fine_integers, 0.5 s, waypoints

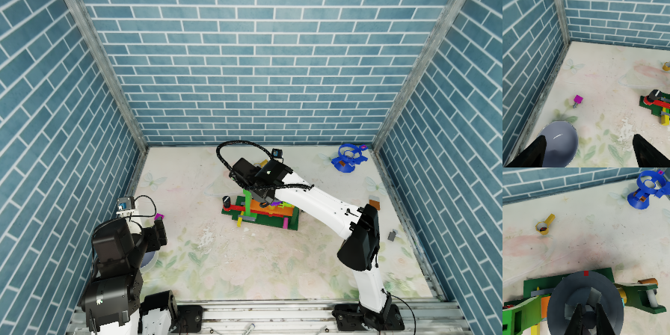R 357 -29 232, 64 -30 -70, -33 -94 10, 13. L 185 343 292, 84 16 -52, 19 -98 0, 83. Camera -126 62 903, 64 -1 -77, -1 -100 1
35701,-2917,23171,26819,-3992,10801,1286,18512,34263,29193,-26468,-2565,-14883,8261

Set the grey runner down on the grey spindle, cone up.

35726,-2670,23111,26831,-4003,10940,0,18516,34247,29194,-26476,-2552,-14883,8198
